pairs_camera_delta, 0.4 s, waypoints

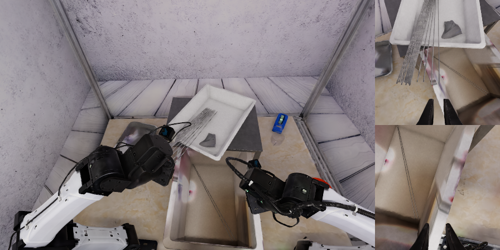R 226 239 674, -3 29 96, 97 -20 9, 24. L -59 114 620, 35 3 93, 88 33 -34, 11. Camera 883, -4 -68 -74

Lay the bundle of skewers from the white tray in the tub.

R: position x=+52 y=-10 z=+5 rotation rx=+1.0 ry=+3.2 rz=+3.7 grip=+1 | L: position x=+9 y=-16 z=+22 rotation rx=+0.3 ry=+0.3 rz=+0.1 grip=+14
